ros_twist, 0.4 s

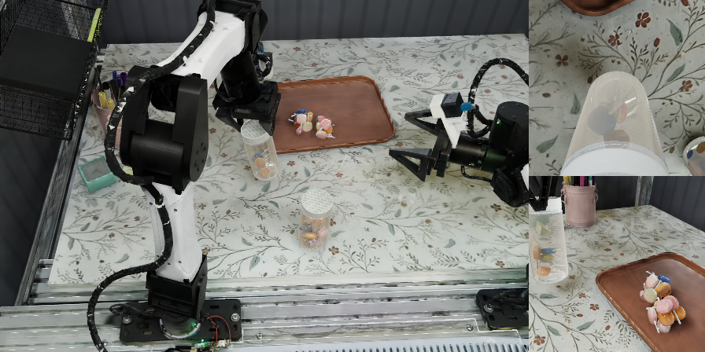R 281 -101 150, 47 88 -9, 88 -47 6, 90. L 304 171 158, 4 -19 -98, -33 -93 17, 55. Camera -399 182 861, 64 -3 -77, -4 -100 0

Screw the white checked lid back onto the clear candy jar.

right_twist: {linear: {x: -0.003, y: -0.011, z: 0.001}, angular: {x: -0.02, y: 0.02, z: -0.02}}
right_gripper: {position: 0.090}
left_twist: {linear: {x: -0.068, y: 0.084, z: 0.000}, angular: {x: 0.20, y: 0.03, z: 0.64}}
left_gripper: {position: 0.013}
